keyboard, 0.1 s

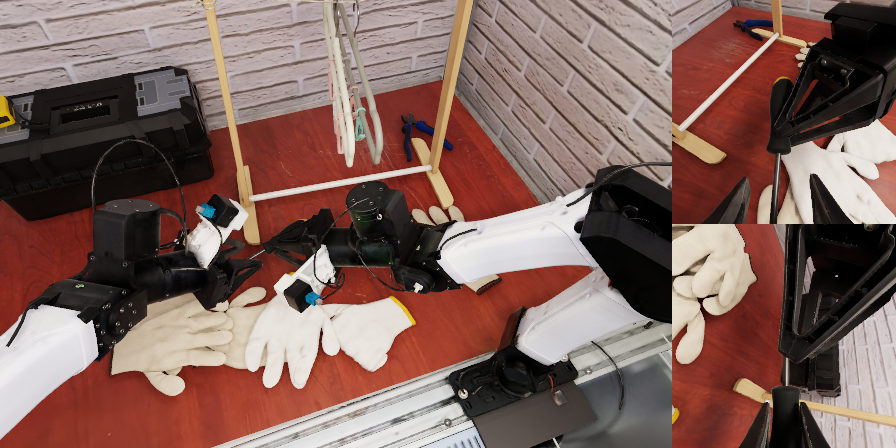R -87 567 367, -92 32 22, -25 -93 28, 19. L -138 555 340, 65 53 55, 66 -1 -76, 43. Camera 721, 0 81 59, 100 0 0

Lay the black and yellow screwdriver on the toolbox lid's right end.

R> x19 L> s1 x1
